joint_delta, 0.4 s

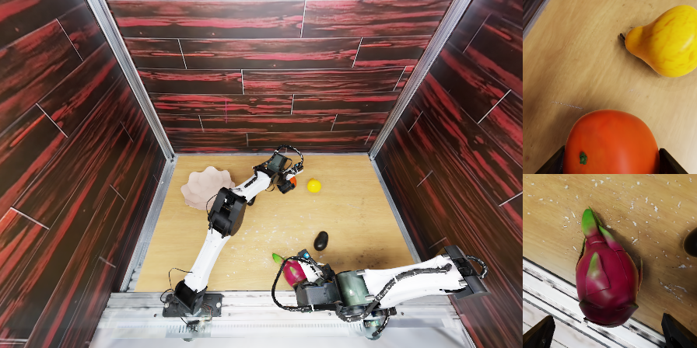R joints 95 65 44 -56 28 64, 58 -91 119, 44 23 -87, 48 -88 1, 90. L joints -33 144 121 -27 13 29, 510 -74 60, 40 -52 -76, -89 -43 -17, 70. Camera -112 64 897, 63 0 -78, -1 -100 0

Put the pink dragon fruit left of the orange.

R500500500500500500501 L495530512510489495520
